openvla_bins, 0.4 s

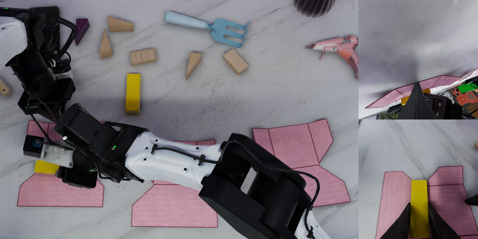R -240 96 857, -68 24 69, 6 -92 39, 30. L -249 4 898, 24 69 68, 97 -11 -23, 0. Camera 850, 2 -38 -92

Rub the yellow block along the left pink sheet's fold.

150 129 128 129 128 128 0 128 128 128 128 128 128 0
